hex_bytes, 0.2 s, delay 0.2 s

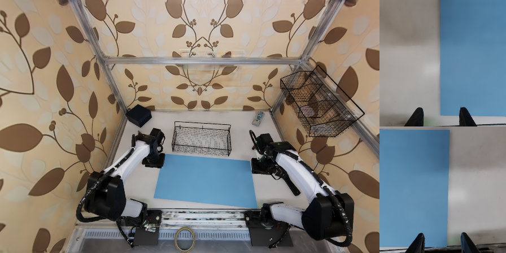R 341 765 327, 1 100 6, 100 0 -9, 36. L -178 770 362, 0 100 3, 100 1 -8, 35. Camera 880, 0 77 63, 100 0 0

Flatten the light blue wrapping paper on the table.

7C38278087FA80480E9C67FE8088018008008009E7
